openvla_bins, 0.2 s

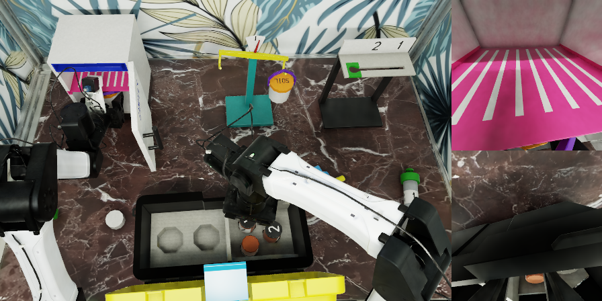R 47 145 751, -3 54 84, 98 19 -9, 46. L -311 -147 938, 10 -75 66, 99 8 -6, 56. Camera 843, 0 -45 -89

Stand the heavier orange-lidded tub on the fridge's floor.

128 128 128 128 128 128 123 128 124 131 128 129 128 123
